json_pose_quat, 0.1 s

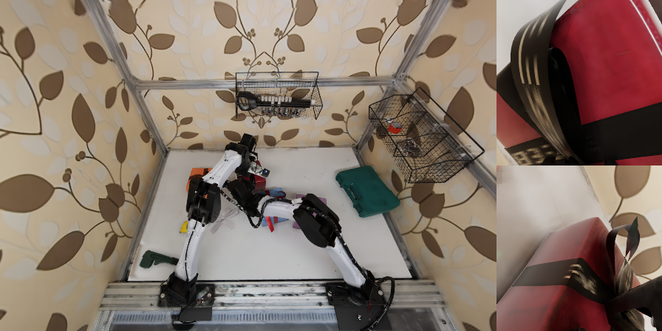R 450 103 83, 90 9 -43, 42 -46 78, 0. L 511 75 90, 33 -15 -93, -85 39 -36, 29. Camera -109 63 885, 64 1 -77, -1 -100 -2
{"right": {"position": [0.450, 0.103, 0.083], "rotation": [0.241, 0.710, 0.458, 0.476], "gripper": 0.000}, "left": {"position": [0.511, 0.075, 0.090], "rotation": [0.100, -0.529, 0.828, -0.156], "gripper": 0.029}}

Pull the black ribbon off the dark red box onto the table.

{"right": {"position": [0.447, 0.100, 0.074], "rotation": [0.243, 0.714, 0.465, 0.465]}, "left": {"position": [0.511, 0.075, 0.085], "rotation": [0.099, -0.529, 0.829, -0.152], "gripper": 0.019}}
